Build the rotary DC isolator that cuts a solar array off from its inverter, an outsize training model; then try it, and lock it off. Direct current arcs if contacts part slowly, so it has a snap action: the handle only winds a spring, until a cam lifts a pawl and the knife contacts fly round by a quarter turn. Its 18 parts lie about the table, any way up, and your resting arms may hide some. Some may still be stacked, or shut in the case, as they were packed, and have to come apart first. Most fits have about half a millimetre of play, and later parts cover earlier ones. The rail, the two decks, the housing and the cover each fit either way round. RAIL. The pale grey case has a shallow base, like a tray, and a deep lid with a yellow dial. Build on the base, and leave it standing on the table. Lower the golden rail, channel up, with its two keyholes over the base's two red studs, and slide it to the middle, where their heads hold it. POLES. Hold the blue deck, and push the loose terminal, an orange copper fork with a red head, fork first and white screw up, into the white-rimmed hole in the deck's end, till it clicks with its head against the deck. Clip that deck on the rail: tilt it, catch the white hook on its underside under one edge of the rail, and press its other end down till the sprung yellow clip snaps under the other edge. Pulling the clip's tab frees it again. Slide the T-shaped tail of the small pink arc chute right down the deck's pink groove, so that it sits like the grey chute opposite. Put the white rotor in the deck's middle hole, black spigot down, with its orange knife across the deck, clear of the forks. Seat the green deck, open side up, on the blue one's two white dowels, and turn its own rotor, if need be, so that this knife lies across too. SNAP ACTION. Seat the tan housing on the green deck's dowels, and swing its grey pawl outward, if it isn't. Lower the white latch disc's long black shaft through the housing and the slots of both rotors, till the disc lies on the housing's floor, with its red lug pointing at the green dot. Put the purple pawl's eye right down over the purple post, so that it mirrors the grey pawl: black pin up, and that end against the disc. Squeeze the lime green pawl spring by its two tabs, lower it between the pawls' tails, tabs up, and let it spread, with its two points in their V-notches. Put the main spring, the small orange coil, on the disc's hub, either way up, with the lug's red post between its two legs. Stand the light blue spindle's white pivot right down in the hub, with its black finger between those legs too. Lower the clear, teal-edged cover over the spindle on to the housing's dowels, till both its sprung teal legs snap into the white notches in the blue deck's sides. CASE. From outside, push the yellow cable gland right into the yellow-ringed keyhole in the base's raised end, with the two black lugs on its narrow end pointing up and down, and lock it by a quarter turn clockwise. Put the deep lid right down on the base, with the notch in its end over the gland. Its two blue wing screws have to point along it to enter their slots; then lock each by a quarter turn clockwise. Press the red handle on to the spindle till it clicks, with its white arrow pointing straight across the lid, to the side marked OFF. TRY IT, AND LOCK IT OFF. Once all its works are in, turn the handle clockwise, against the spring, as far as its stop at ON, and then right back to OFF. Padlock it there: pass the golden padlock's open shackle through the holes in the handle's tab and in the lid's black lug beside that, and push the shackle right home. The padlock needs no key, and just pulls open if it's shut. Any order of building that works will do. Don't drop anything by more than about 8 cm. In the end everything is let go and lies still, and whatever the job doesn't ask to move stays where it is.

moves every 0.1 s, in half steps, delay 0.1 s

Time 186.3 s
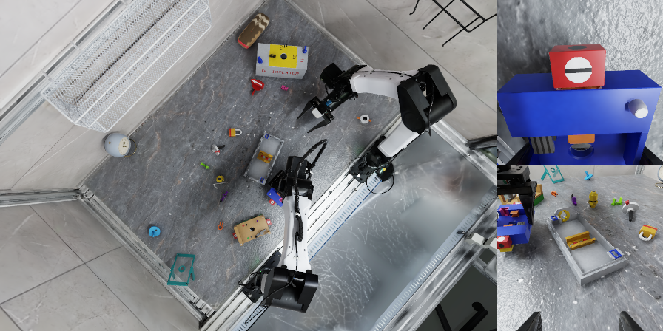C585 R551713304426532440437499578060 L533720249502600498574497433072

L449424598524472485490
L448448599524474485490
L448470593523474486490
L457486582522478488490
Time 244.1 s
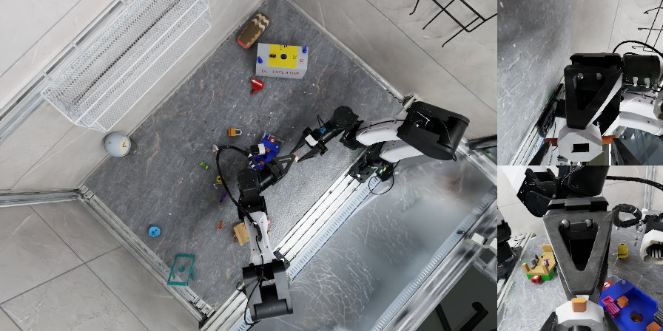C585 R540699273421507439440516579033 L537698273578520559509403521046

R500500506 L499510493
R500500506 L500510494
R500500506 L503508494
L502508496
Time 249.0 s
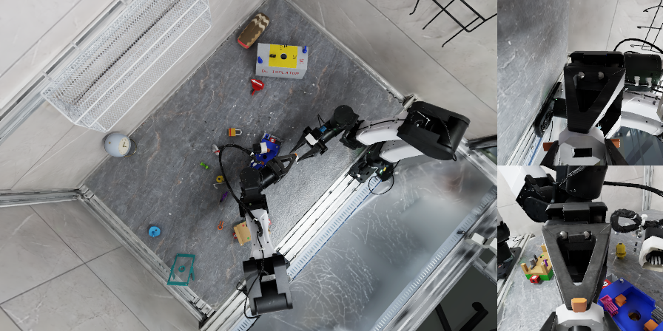C585 R540699274421507440441516579036 L539699274580519557507403523033

R500500500501500501512
L499496499
L499494499
L499494499
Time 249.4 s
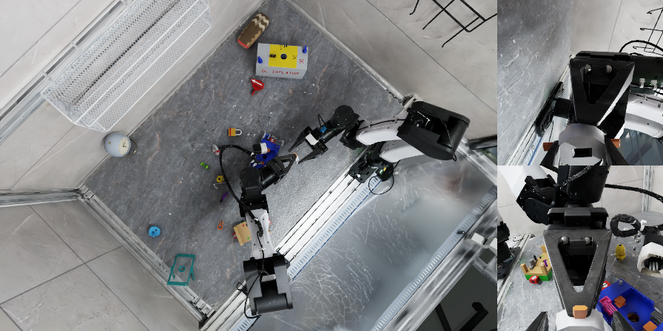C585 R540699274421507440441515579050 L539700274580520557506403525033

R516508502496496496500 L499494499
R531512506495494491500 L499494499
R545512521493496490500 L499494499
R554512531492500488500 L501494499
R549516528488506478510 L501494499
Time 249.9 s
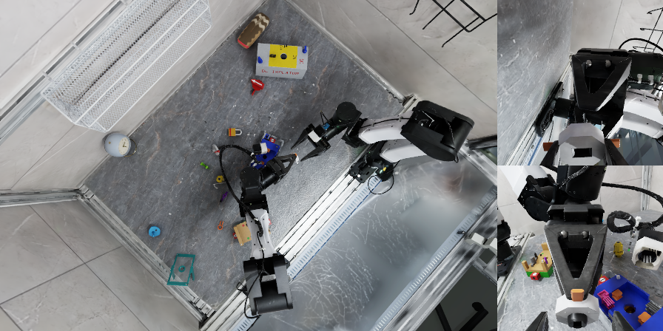C585 R543699277420508440442516580050 L539700274580520557506403525033

R543524517481510468510 L501496499
R535528497479520451506 L483528494495492524500
R529532487478528439500 L469560491486486549500
R524520485489544430500 L454564489487490579500
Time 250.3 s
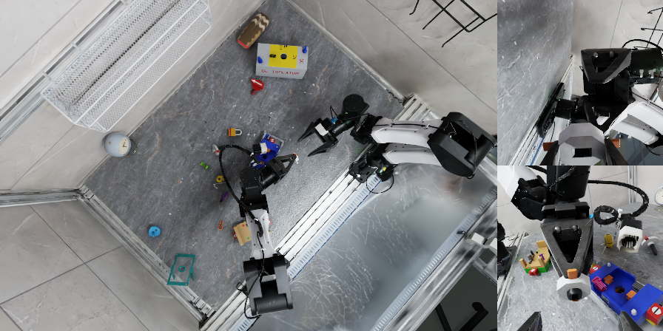C585 R548698281416513447450522584060 L539701274578523558510404525033

R522514488501554425500 L447552490490498597500
R520502484508556429500 L439540488491516610500
R523504481507558432500 L443542477484530614500
R523522486504554441500 L446550466474546612500
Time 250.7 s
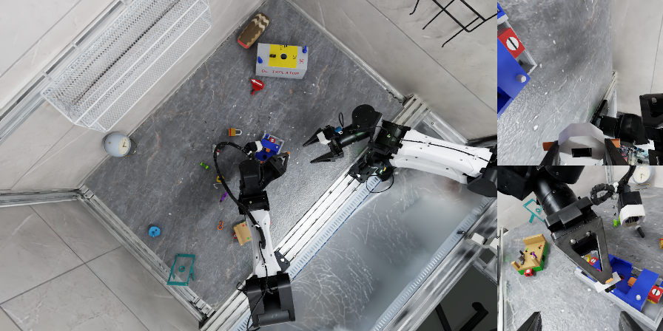C585 R550690274413533463470524592060 L531705276560553560548416525033

R520526501504550452500 L446556455464556611500
R514528544509562463500 L445564450455568606500
R509514574516574479500 L444572443445578602500
R506490555523576498500 L446564446441584592500
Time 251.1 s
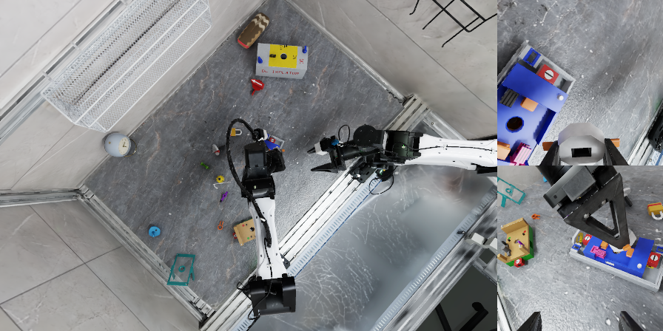C585 R552694271417553481493524597060 L525705279537581545587453512033

R504472521525574515500 L449552449438590583500
R505476485523566528500 L456542456444582569500
R503492477517566536500 L459536462449576559500
R502526493512562539500 L467538460456558544500
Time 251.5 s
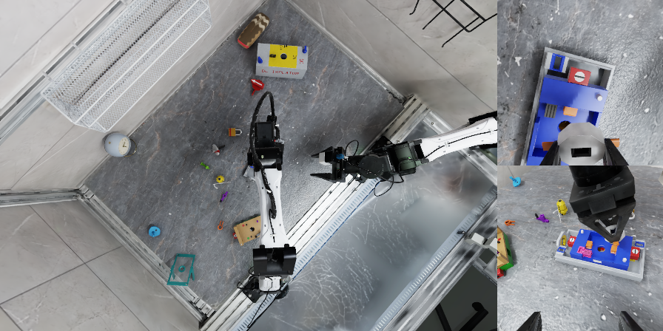C585 R553693265414551503511512599060 L519710283515597520598489481033

R500548503507558540500 L473540465462546533500
R502560514506548538500 L481546457467530520500
R503560511505538537500 L487546454471518513500
R504546510505528531500 L491536456476510509500
